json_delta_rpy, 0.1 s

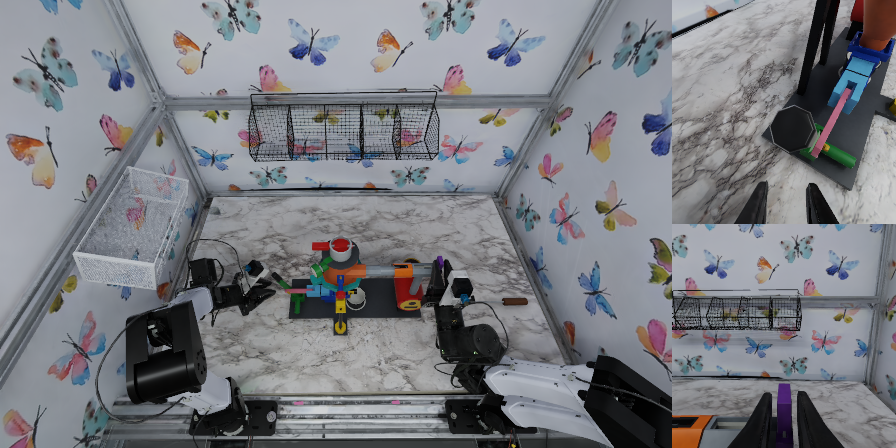R 264 -182 262, 97 1 25, 1 -100 0, 22. L 304 249 83, 44 -75 -50, -86 -51 1, 29. Camera -114 60 881, 63 0 -77, -1 -100 0

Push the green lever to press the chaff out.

{"right": {"position": {"x": -3.7, "y": -0.9, "z": 1.3}, "rotation": {"roll": -0.8, "pitch": 0.9, "yaw": -0.6}}, "left": {"grip": 0.00}}
